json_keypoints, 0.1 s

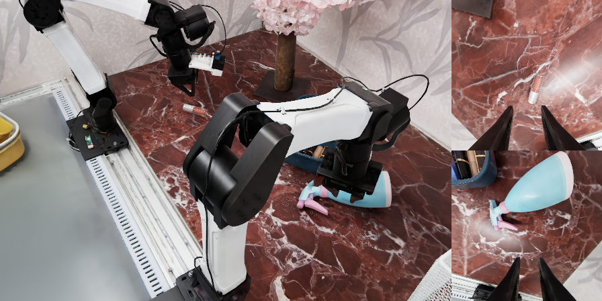R 318 -277 133, 17 1 -98, 47 -88 7, 30. L 252 248 89, 26 -3 -97, -61 -78 -14, 43. Camera -127 -553 738, 36 59 -72, 85 -52 0
{"right": {"points": [297.1, -278.2, 251.2, 306.4, -254.8, 131.3, 329.8, -298.9, 134.9]}, "left": {"points": [221.0, 251.9, 205.1, 232.9, 223.9, 84.8, 271.3, 272.9, 93.6]}}

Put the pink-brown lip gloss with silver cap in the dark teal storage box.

{"right": {"points": [277.7, -299.4, 255.7, 287.2, -278.3, 135.3, 312.4, -321.2, 140.1]}, "left": {"points": [226.2, 254.6, 177.8, 218.5, 221.2, 58.5, 265.6, 262.7, 60.4]}}
